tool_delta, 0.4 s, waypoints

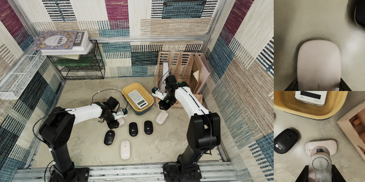R 156 728 466, -21 96 18, 67 1 74, 33. L -159 854 410, 20 98 10, 46 0 -89, 55. Camera 875, -1 78 63, 100 1 0

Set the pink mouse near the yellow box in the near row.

R561491511501496495467 L501500500500500500460
